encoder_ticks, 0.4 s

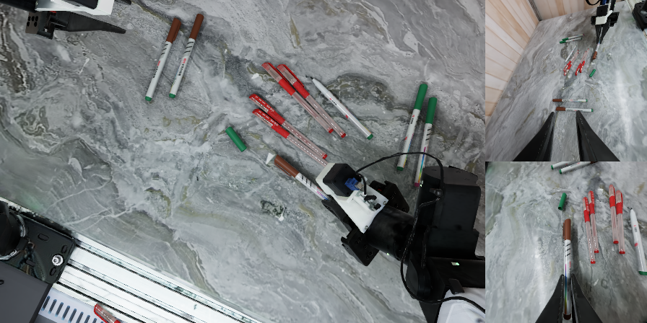R joints 21 88 32 -8 -36 -44, 238 -111 35, 13 68 -73, 96 -26 -7, 9. L joints 12 89 68 -58 52 93, 319 235 188, 27 -75 -61, -96 -15 -24, 29. Camera 145 -10 746, 13 6 -99, 41 -91 0
2284,3049,2413,1962,1644,1542,9,2180,3056,2819,1393,2637,3108,29

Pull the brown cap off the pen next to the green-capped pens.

2293,3017,2459,1880,1544,1664,0,2060,3030,2724,1467,2634,3124,30
